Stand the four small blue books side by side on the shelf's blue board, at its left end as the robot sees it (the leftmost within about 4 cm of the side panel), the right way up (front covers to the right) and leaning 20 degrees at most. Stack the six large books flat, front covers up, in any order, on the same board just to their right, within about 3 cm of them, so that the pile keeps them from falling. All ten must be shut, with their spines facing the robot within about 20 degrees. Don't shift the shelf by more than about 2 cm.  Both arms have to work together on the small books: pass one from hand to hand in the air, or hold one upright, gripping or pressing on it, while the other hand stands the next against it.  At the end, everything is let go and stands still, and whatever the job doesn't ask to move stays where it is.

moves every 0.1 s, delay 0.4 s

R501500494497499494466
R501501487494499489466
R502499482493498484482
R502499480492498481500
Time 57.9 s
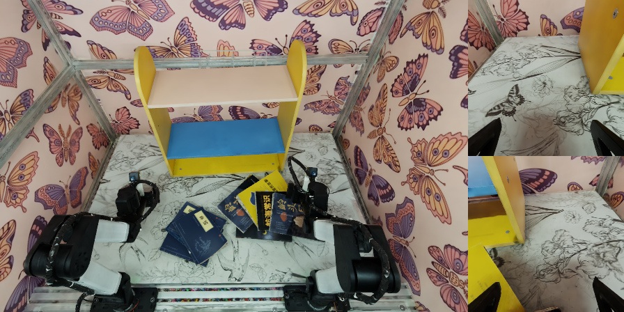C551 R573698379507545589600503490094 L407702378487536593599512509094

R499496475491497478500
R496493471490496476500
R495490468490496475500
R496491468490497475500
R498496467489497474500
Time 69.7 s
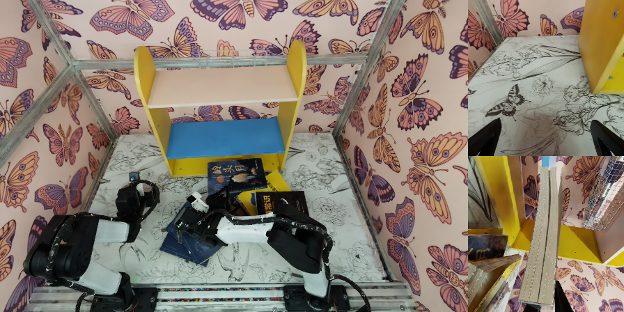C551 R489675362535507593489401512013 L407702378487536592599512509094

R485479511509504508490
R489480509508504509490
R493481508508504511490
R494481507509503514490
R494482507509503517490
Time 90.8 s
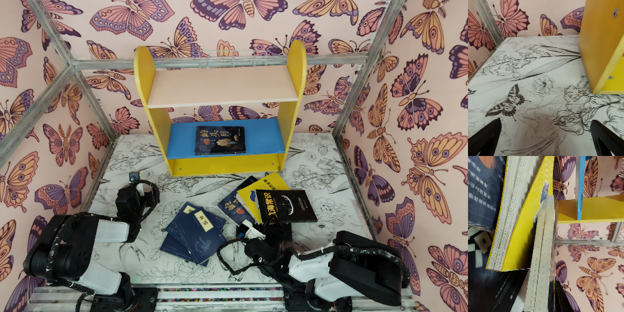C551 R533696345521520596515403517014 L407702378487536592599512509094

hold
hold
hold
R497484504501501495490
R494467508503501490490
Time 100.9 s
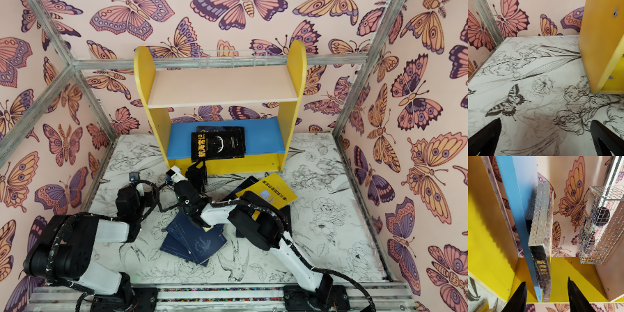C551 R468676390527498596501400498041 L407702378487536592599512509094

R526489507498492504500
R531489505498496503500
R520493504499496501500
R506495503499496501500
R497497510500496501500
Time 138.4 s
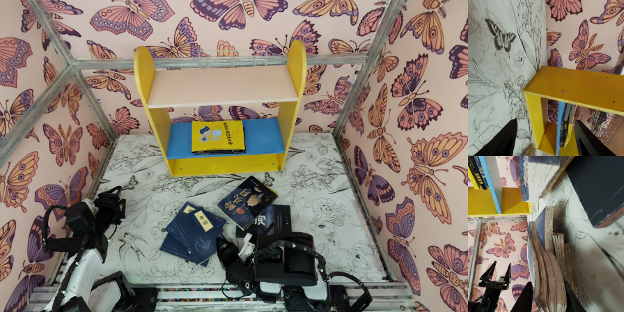C551 R489719326443528577519596478030 L399686358505530595507405529061

R496503501
R496503500
R495498500499498499494
R496493502499498497494
R496487502499499497491
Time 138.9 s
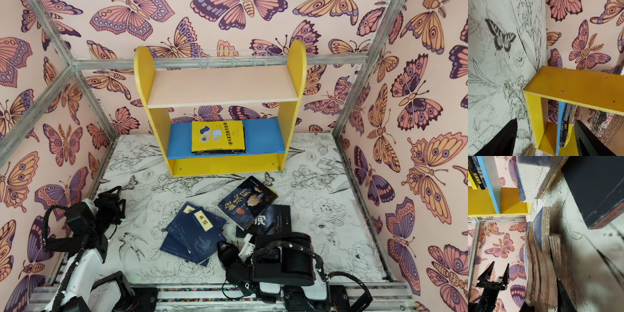C551 R489720326443529577519596478018 L399686358505530595507405529061

R498486501499498495492
R498487501499499495493
R499489502499499494500
R499494502499499495490
R500497502499500496490
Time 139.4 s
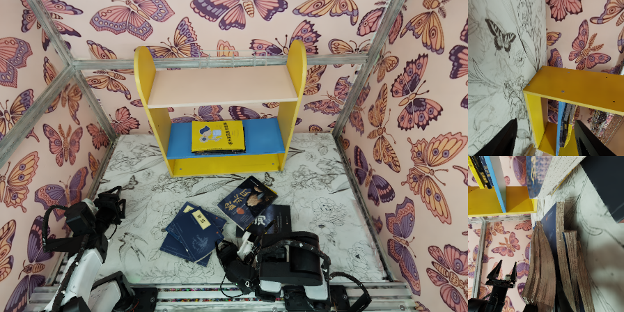C551 R486713326441525577513597479011 L399686358505530595507405529061

R500500502499500497491
hold
R500501502
R500501502
R501502501
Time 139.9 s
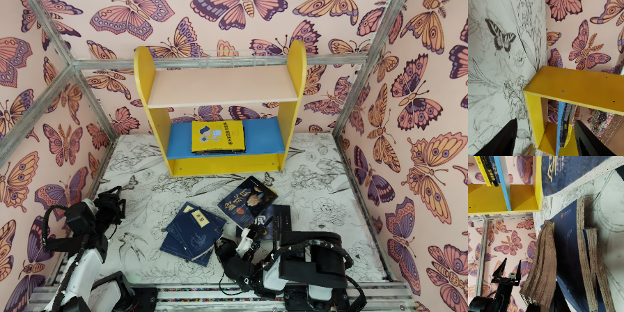C551 R486710326441527576516596479010 L399686358505530595507405529061

R501502501
R501503500
R502503500
R502503500
R502503500
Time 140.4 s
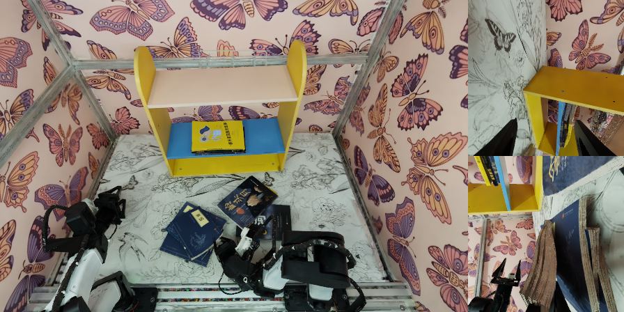C551 R486710327441528576517596478010 L399686358505530595507405529061

R502503500
R502503500
R502502500
R502502500
R501502500
R501503500
R498489496502493498491
R495476492504485497491
R494463491505479500491 L496501499499497498500
R492453490505475505491 L492502499499494496500
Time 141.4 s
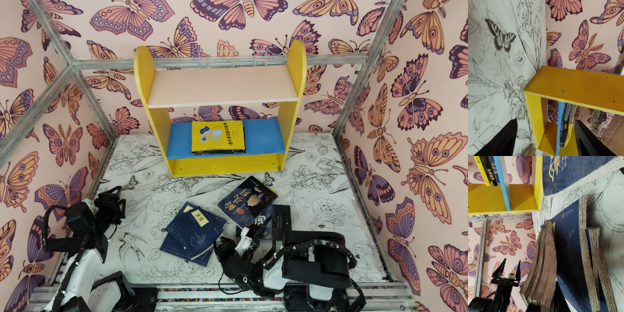C551 R486710327441528576517596478010 L399686358505530595507405529061

R496449499505479511491 L507499497501497496488
R501449506505482513491 L523495496503500496488
R504455508505485513491 L532493494505503497494
R506455511505486514491 L536490494506504497500
R506453512506486515491 L535491494505504496500
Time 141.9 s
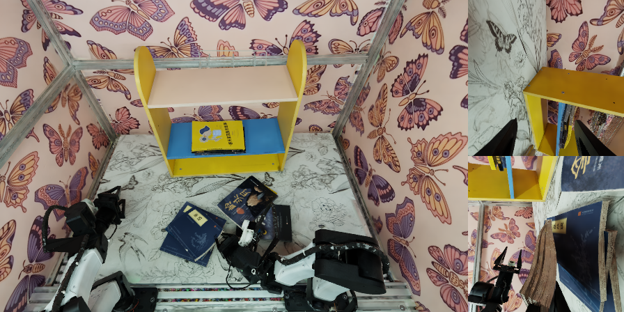C551 R487700328430528565524596484010 L398687358503530595505405530055

R506452512507487515491 L534492495505504496500
R506452511508488515491 L534491495505504496500
R505451510510487515491 L534491495506504496500
R506448513511488516491 L536487496508505496500
R500450507511489515491 L521489498506501496500
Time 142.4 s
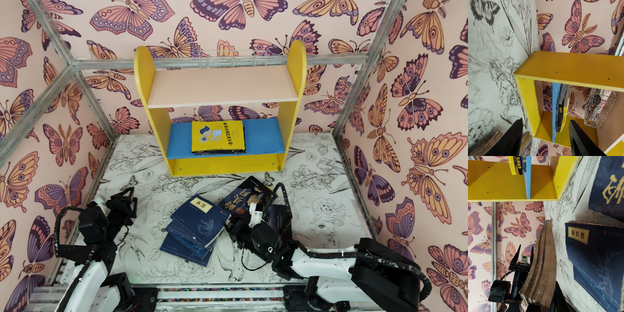C551 R494691338423523560519597486010 L414682356514521597508402520049

R501450509513490515491 L521487498507502496500
R503448513515491515491 L526486497507503495500
R509446522516493516491 L537485495508507495500
R505446519517493515491 L528486496507505495500
R505449520517496514491 L522488498506503495500
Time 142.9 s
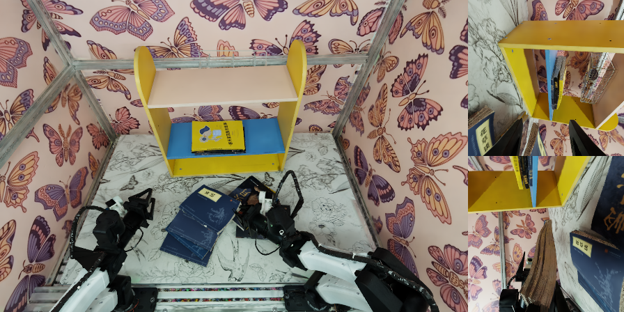C551 R500689344419522554516598485010 L428680355524515596508401514049

R508453523517499512491 L521488497506503495500
R507455521517500511491 L520489497505504496500
R511457527517502510491 L521489496505504496500
R512457530517503509491 L522489496505505495500
R510457527518503509491 L520489496504504495500
